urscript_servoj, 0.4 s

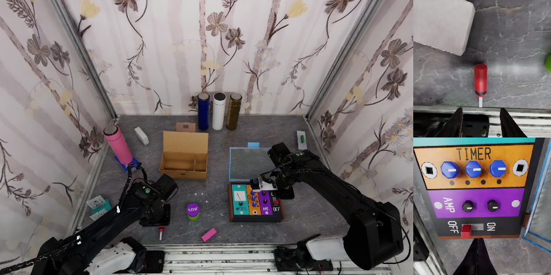R joints 19 80 60 -70 -1 -68, 213 -227 115, 0 1 -100, 100 -4 0, 2. L joints -32 62 40 -68 1 -36, 123 226 74, 0 0 -100, 5 -100 0, 45. Camera -116 62 882, 62 -2 -78, -1 -100 1
servoj([0.3324, 1.3924, 1.0523, -1.2162, -0.0093, -1.1925]) # right
rq_move(249) # right
servoj([-0.5624, 1.0818, 0.6930, -1.1838, 0.0226, -0.6341]) # left
rq_move(141) # left

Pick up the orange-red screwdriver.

rq_move(248) # right
servoj([-0.5674, 1.0772, 0.6650, -1.1614, 0.0227, -0.6371]) # left
rq_move(143) # left
